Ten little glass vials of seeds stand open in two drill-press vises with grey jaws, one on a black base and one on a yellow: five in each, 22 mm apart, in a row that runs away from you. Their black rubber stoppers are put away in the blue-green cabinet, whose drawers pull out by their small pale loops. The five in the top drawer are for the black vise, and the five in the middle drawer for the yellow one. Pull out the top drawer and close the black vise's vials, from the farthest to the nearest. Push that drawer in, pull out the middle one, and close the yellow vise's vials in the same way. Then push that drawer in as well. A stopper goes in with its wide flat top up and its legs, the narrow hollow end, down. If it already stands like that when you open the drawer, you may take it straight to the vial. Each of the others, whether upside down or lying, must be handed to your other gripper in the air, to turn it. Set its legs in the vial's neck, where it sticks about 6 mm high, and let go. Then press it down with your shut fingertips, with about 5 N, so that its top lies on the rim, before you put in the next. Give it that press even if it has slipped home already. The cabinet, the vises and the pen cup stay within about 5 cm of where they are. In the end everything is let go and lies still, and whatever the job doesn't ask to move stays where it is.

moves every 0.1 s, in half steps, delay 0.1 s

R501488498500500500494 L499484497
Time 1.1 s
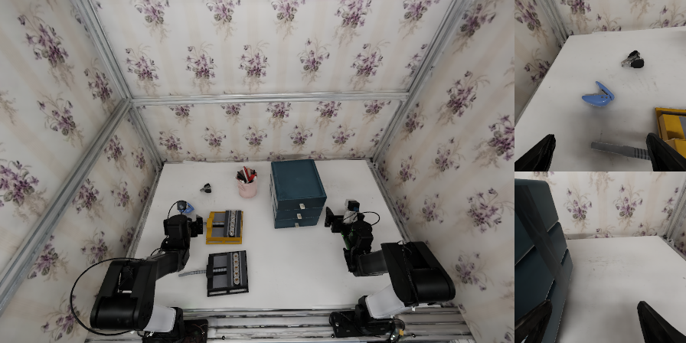C548 R577697375498521598600507501088 L420703372478546586597516516088

R500476496500500500494 L500468496
R500444491500500500491 L501432489502500501495
R501418489502500501493 L500400491504500500495
R481398478496500498485 L529380476498508499491
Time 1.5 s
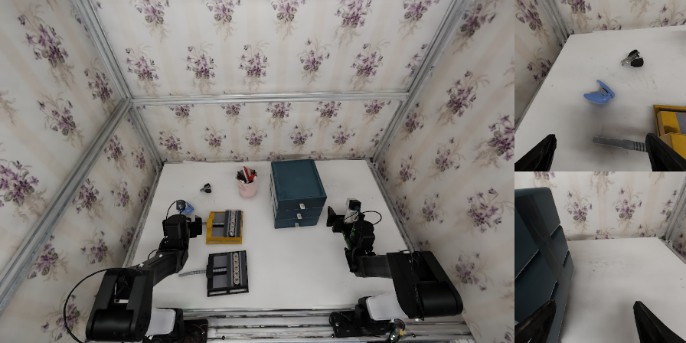C548 R577689374498519598600507501077 L420696370478546586597516516084

R462398467486498498488 L558382456490516498493
R419440452467496496482 L595414432478528496491
R397484441453498492488 L618446416467534496494
R384536436441500488482 L627480407460536497491
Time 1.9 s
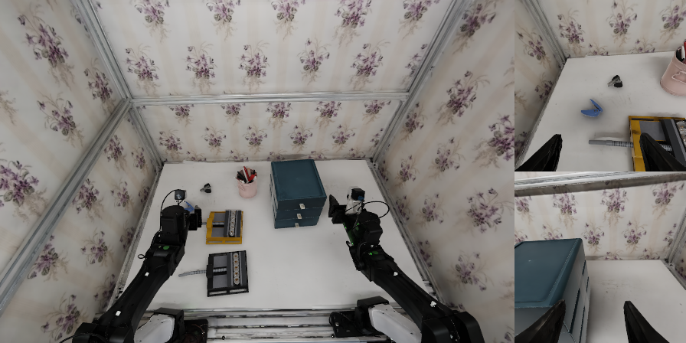C548 R563667369489517598599508510054 L434674364491545589599514502072

R394558434440506483488 L626492404457536498494
R422548440449512481494 L621490404461536499491
R441532451459516483500 L619480405463534498494
R470520464471518487500 L617474409469534497500
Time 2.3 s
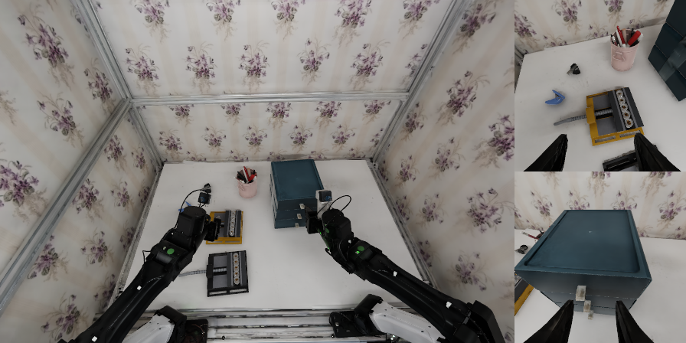C548 R541672359484543589599504516042 L458671351514560579596511475061

R484510473481518489500 L618472411469532497500
R501506483488516492500 L601482423472526498500
R510500492495514496500 L588484433474522499500
R516496499499512497500 L560488451480514500500
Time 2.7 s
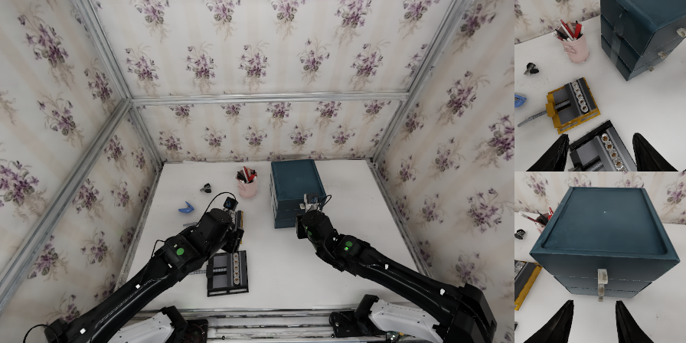C548 R537675356489551585599501511042 L478666339530569566589504455061

R513490500501508498500 L544486461485510500500
R511488501503506499500 L523490478491506500500
R508488502503506499500 L510492487494502499500
R505486503 L503494493
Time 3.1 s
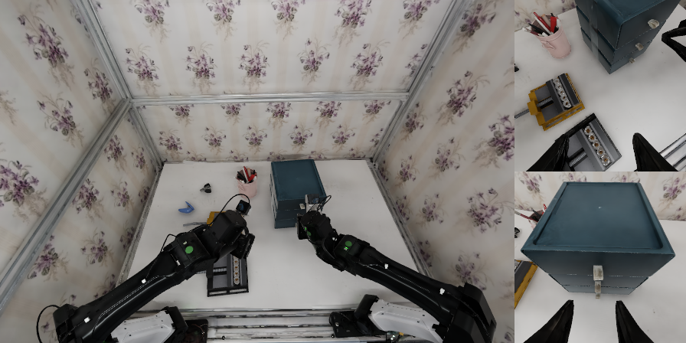C548 R538675356492552585600501509042 L484665335533573560587502450061

R504488502 L503492495
R502492501 L503490497
L505490498
L505490498
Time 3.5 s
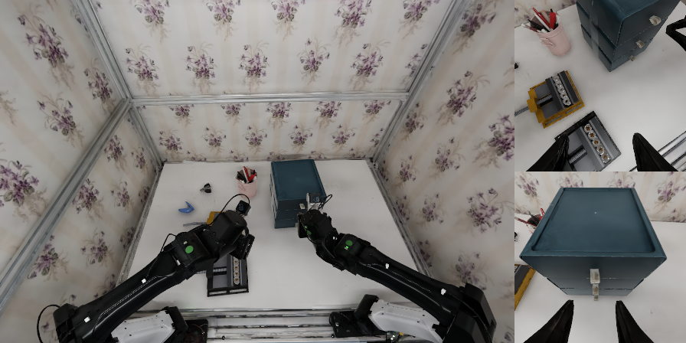C548 R539674356494551586600501507042 L484665334533573560587502451061

L503496497
hold
hold
hold
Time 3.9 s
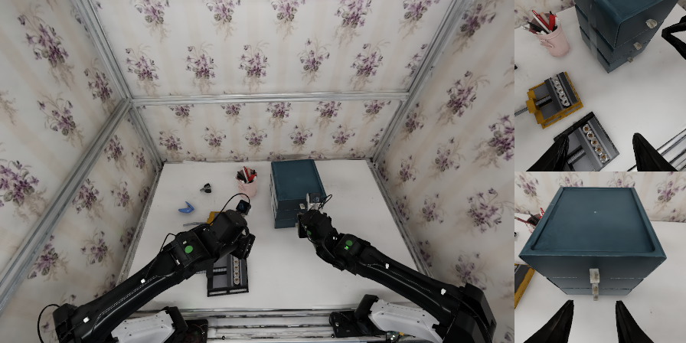C548 R539674356494551586600500507042 L484664334533573560587501450061

hold
L509498513503502499500
L517498525503504499500
L535494549503508497488
L550486569507512494488
L567478599512516492488
L581474616515522491494
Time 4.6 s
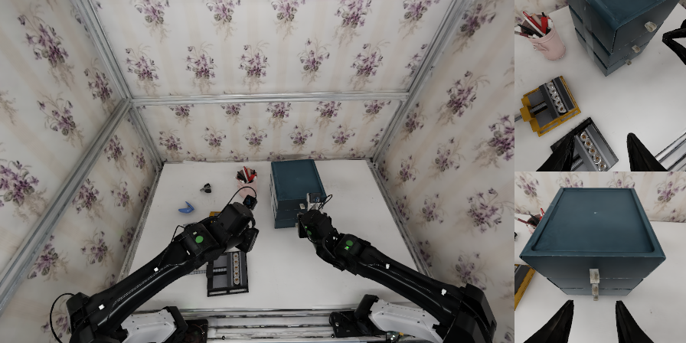C548 R539673356493551586600501507042 L490665342535574557585500448047

L591470628515526491485
L593470629518528490488
L593470627518528490488
L591472623518530490494
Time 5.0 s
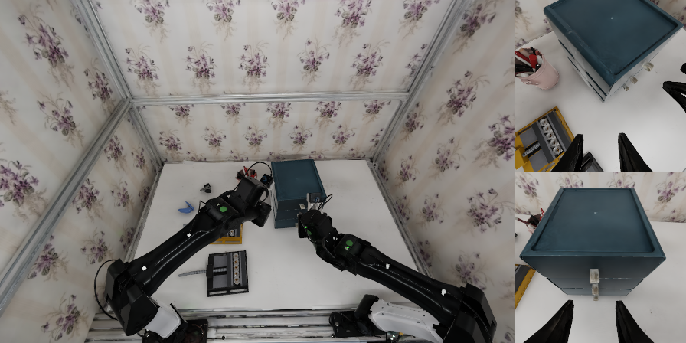C548 R539673356493551586600501507042 L504664362542571556580500440029

L588474620515528491491
L581482616514526493494
R497510505 L565500594510522498500
R496518509 L546518572504518502500
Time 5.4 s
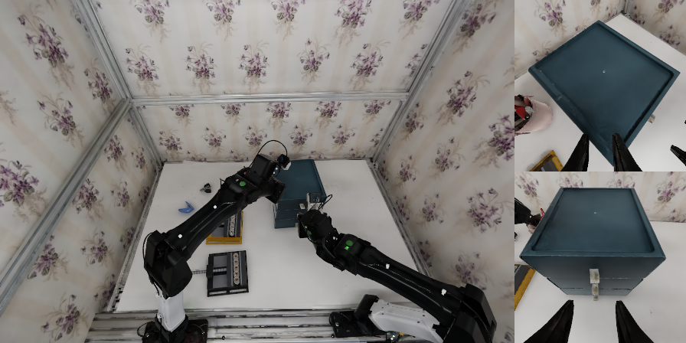C548 R539673356493551586600501507042 L519661381552565555573501431021

R493530521501500498491 L521532541497514505500
R493544530499500497491 L505536522495508506500
R492550541496500494495 L497536512495506506500
R497542549 L497532512497504505500
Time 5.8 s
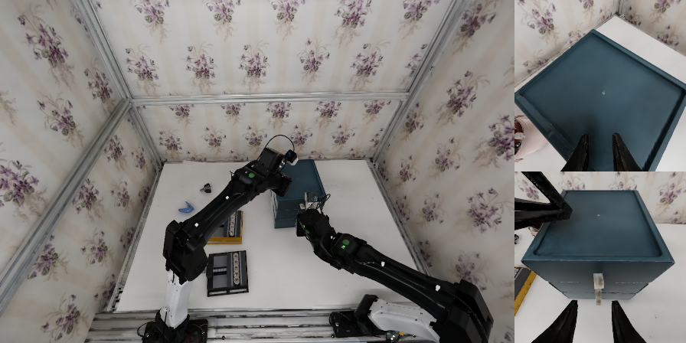C548 R537676359494550586600500507034 L523665385553567552569501428021

R497526549 L492540512495502506500
R494512546 L489548510493502510500
R492500536 L478574505485500517500
R490494531 L469600501478498523500
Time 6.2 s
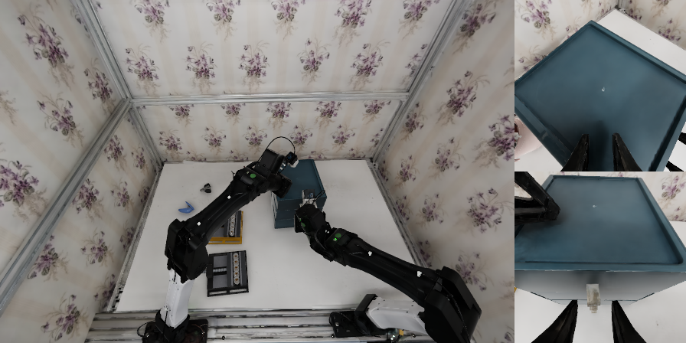C548 R537680365495552585600498506034 L523669385552570549569501427021

R493496521503498503473 L455628492471496530500
R495502515502498501473 L441666484459494541500
R497504512500498500487 L428698475451492550500
R495504511499498502494 L416730463443492557500
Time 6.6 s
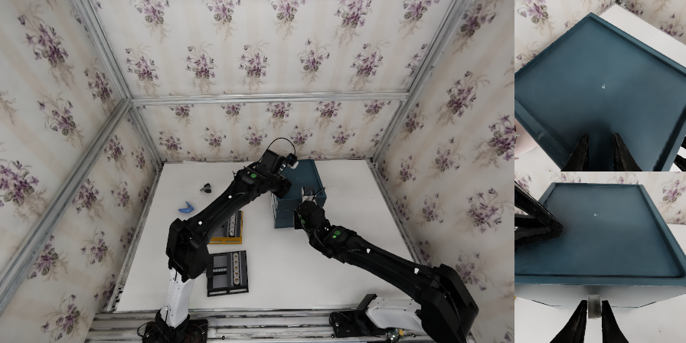C548 R537679366495551586600499507014 L523669385551571549569501427021

R496504498499498502494 L416728463444492555500
R497504488499498502494 L417726464444492555500
R499504473 L417726464444492555500
R503506460 L417726464444492554500
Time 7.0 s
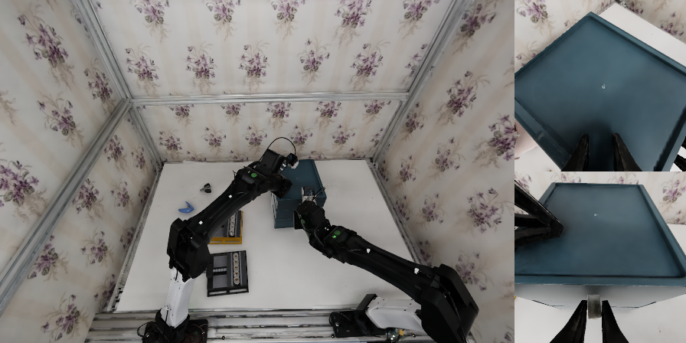C548 R537679366495551586600499507014 L523669385551571549568501427021

R504506443 L417726464444490554500
R506506434 L417726464444490554500
R505506452 L417724464444490554500
R504506471 L417726464444490554500
